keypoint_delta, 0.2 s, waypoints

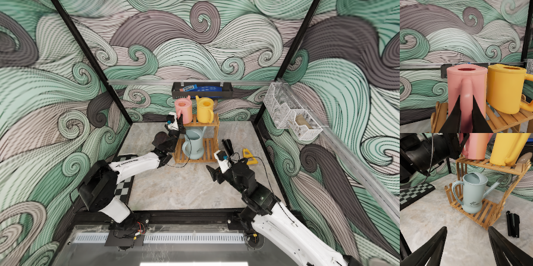R 71 552 274, -56 38 74, 80 0 61, 70. L -107 439 494, 22 -30 93, 97 0 -23, 13. Camera 795, 0 76 65, 100 0 0

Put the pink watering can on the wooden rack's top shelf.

R500500500496500497504500503 L500500500487500503513500497
